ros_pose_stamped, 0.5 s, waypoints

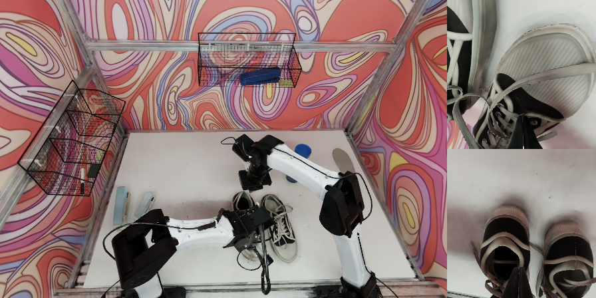R 329 -18 121, 5 7 -100, 17 -98 -6, 0. L 196 1 59, 39 -21 -90, -51 76 -40, 0. Camera -132 95 884, 65 -2 -76, -2 -100 0
right_pose: {position: {x: 0.3291, y: -0.0182, z: 0.1206}, orientation: {x: -0.996, y: -0.085, z: -0.027, w: 0.031}}
right_gripper: {position: 0.0000}
left_pose: {position: {x: 0.1957, y: 0.0008, z: 0.0586}, orientation: {x: -0.306, y: 0.924, z: -0.167, w: 0.155}}
left_gripper: {position: 0.0000}

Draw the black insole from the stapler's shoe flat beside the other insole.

right_pose: {position: {x: 0.3057, y: -0.0059, z: 0.1142}, orientation: {x: -0.997, y: -0.077, z: 0.016, w: -0.002}}
left_pose: {position: {x: 0.1870, y: 0.0149, z: 0.0337}, orientation: {x: -0.313, y: 0.930, z: -0.130, w: 0.142}}
